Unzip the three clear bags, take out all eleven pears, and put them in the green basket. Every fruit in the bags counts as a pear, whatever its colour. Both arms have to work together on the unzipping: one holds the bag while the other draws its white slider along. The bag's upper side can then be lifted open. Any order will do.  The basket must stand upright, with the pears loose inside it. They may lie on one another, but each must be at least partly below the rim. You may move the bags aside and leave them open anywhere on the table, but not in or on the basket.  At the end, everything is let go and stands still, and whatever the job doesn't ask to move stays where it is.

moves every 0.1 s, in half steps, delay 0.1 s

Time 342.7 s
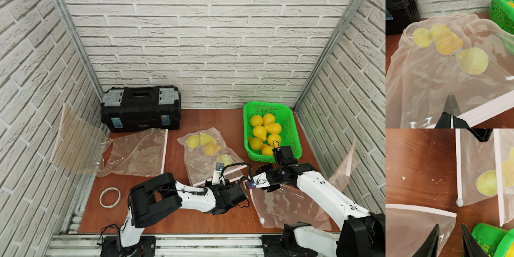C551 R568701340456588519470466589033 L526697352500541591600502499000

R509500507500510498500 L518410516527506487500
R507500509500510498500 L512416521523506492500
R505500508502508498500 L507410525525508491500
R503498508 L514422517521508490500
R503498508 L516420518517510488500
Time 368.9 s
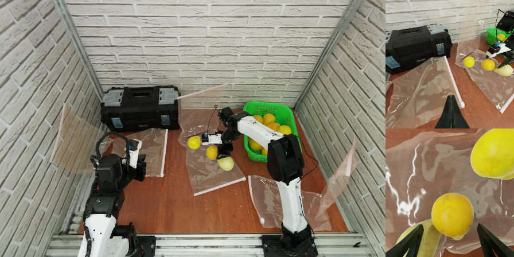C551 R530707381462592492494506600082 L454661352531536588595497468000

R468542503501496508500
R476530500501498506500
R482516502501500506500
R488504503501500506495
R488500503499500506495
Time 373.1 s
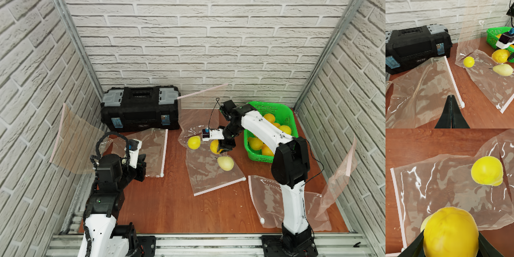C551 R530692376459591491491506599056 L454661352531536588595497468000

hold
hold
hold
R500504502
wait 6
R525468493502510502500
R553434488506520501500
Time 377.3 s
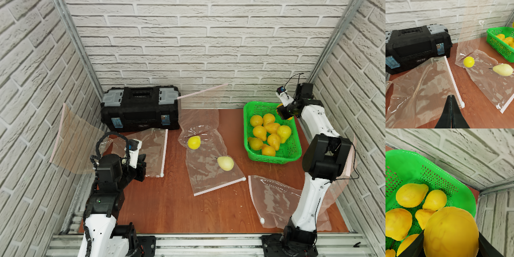C551 R615683428496574567589472536055 L454661352531536588595497468000

R508550535506504499500
R505544528506504499500
R504538524506504499500
R504540518
R503546512
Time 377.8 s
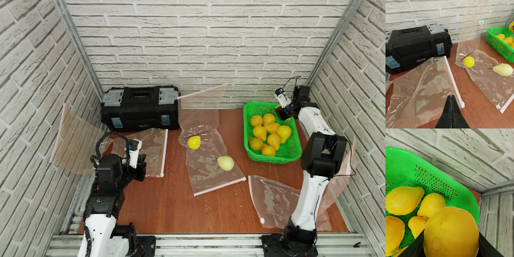C551 R615687431497572569589471535055 L454661352531536588595497468000

R501552510
R501556510
R501556510
R501554510
R501550510
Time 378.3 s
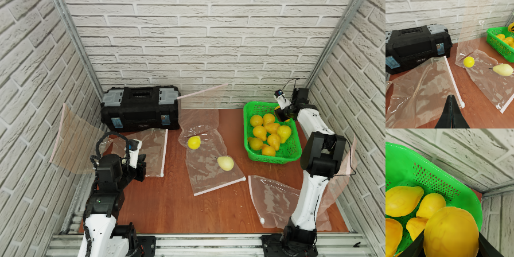C551 R615690432497572569589471535055 L454661352531536588595497468000

R501544510
R501538510
R501536508
R501536508
R503534506
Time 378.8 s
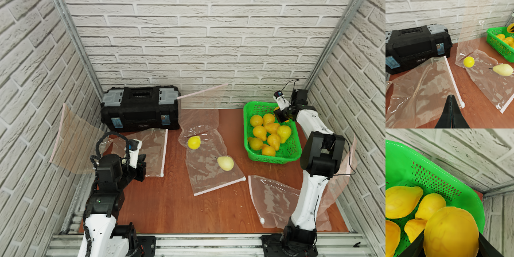C551 R616692432497572569589471534055 L454661352531536588595497468000

R502524502
R500508502
R500494502
R500490502
R500492502
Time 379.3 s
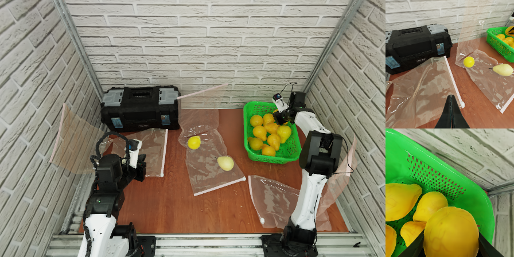C551 R616696433497573568590472534055 L454661352531536588595497468000

R500494500
R500494500
R500494500
R500494500
R500494500
R500494500
R498494500502500500514
R500494500502500500513
R500494500502500500508
R500496500
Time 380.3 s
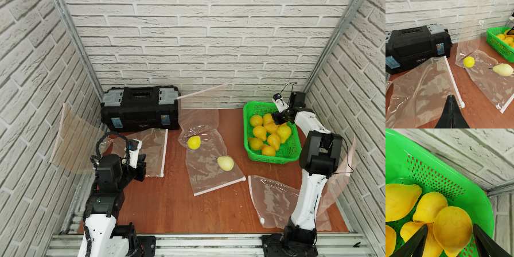C551 R616696433497573569590471534068 L454661352531536588595497468000

R500496500
R500496498
R498454476
R495410456
R485380431
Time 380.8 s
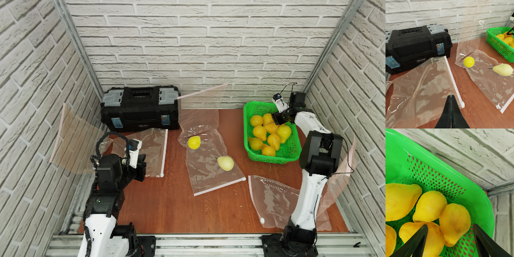C551 R616694431498573568590472534068 L454661352531536588595497468000

R475368416
R457412412492490497500
R445466415481482494500
R432510423473476491500
R423534420469472489500
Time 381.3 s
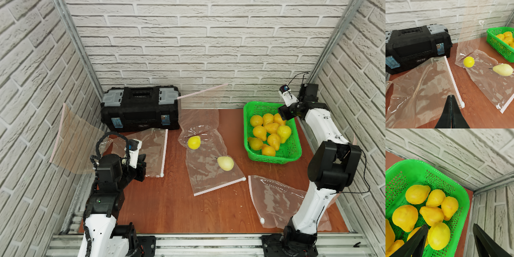C551 R609673418496571570587468537068 L454661352531536588595497468000

R423526420471472489500
R428512423477472488500
R430502425479472488500
R430502425479472488500
R430508425479474488500
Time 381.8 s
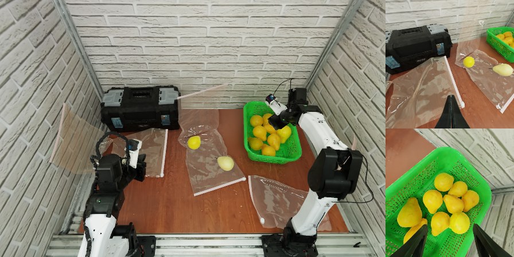C551 R595674405490580559578469555068 L454661352531536588595497468000

R429512421477474488500
R429514419477474488500
R433512420476474486500
R433512420476474486500
R435512418476474486500
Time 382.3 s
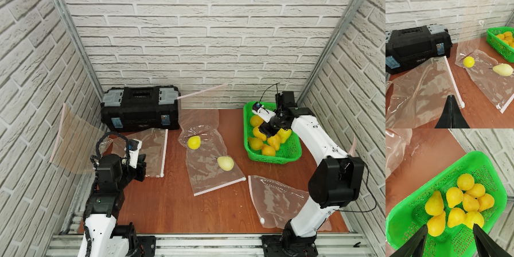C551 R581675393486586550566470569068 L454661352531536588595497468000

R437512418476474486500
R437514418476474486500
R437516418474474485500
R439518418474472485500
R439522418472472485500
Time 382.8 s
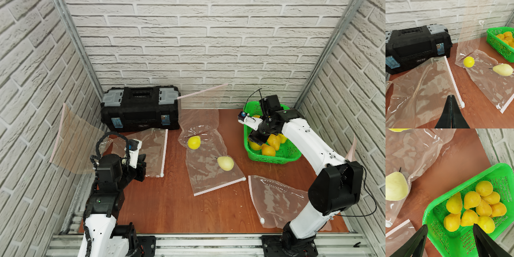C551 R566675381484591539551474582068 L454661352531536588595497468000

R441524420474472485500
R442524422474472485500
R442534430478476484500
R443546436480482486500
R448556445481486488500
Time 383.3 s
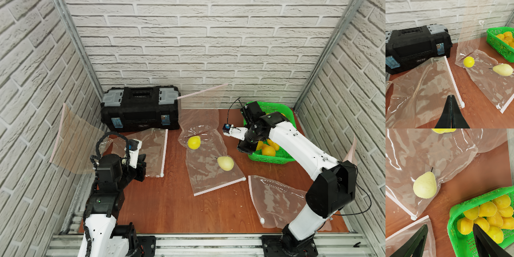C551 R552678369484595528534479591068 L454661352531536588595497468000

R470550459483494490500
R477550474485496492500
R482552480487496491500
R478554482487494491500
R482546484487496491500
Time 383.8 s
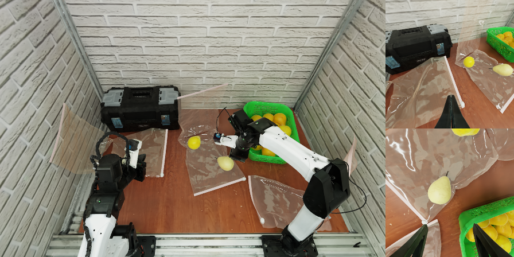C551 R547684365486596523530482594068 L454661352531536588595497468000

R487540487489496493500
R491536487489496493500
R489536487489496493500
R488538485489496493500
R490538483489496491500
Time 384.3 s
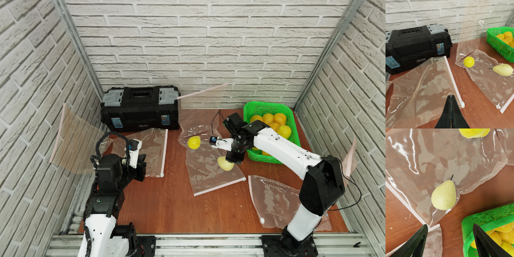C551 R543688364486597521527483595068 L454661352531536588595497468000

R492536483489496493500
R492536485489496493500
R497534486489498493500
R499530486489498493500
R501526486489498493500
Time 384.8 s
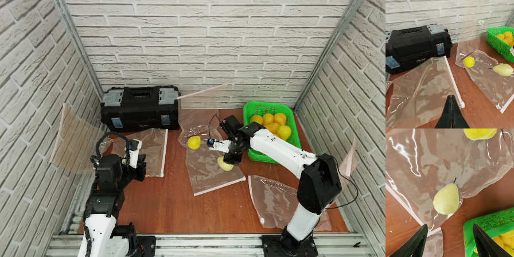C551 R541690364486597520526484595068 L454661352531536588595497468000

R503524486489498493500
R503524486489498493500
R503524486491498493500
R503520486491498493500
R505512487493498495500
